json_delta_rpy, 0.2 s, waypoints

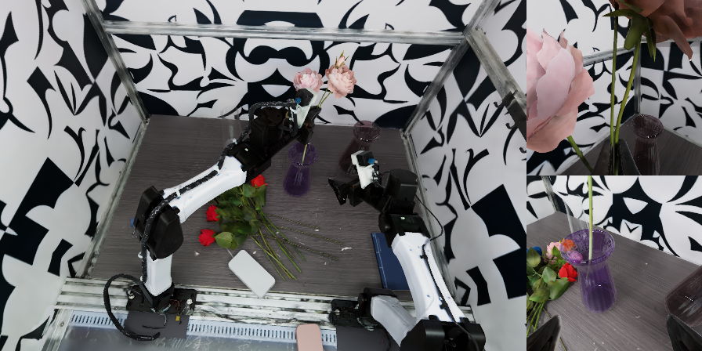R 335 -215 239, 76 53 -38, 57 -82 0, 91. L 441 -111 384, 72 -69 1, -69 -72 -9, 4. Camera -121 -2 928, 54 3 -84, 6 -100 1

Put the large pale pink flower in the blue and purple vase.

{"right": {"rotation": {"roll": -0.1, "pitch": -0.1, "yaw": 0.0}, "grip": 1.00}, "left": {"position": {"x": -14.5, "y": 10.9, "z": 15.7}, "rotation": {"roll": -5.5, "pitch": -6.4, "yaw": 0.3}, "grip": 0.00}}
